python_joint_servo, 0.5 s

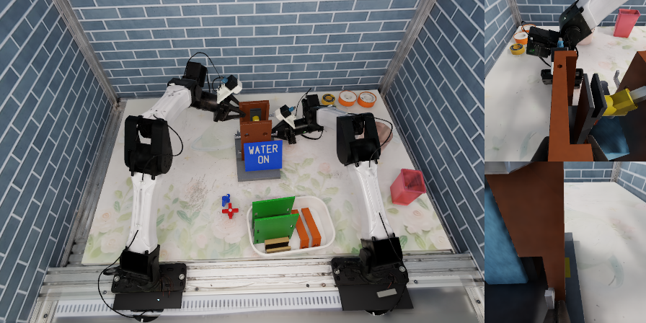R joints 8 155 118 -35 -75 -70, 503 -73 29, -5 97 -25, 100 4 -2, 0. L joints -13 137 122 -44 62 56, 493 33 167, 2 -91 -41, -100 -2 1, 32. Camera -179 35 836, 57 0 -82, -3 -100 -2
right.servo_j([0.147, 2.698, 2.058, -0.608, -1.303, -1.221])
right.gripper.move(0.000)
left.servo_j([-0.229, 2.397, 2.134, -0.774, 1.077, 0.978])
left.gripper.move(0.032)

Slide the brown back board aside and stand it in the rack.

right.servo_j([0.146, 2.666, 2.039, -0.590, -1.291, -1.207])
left.servo_j([-0.227, 2.398, 2.140, -0.767, 1.059, 0.972])
left.gripper.move(0.031)
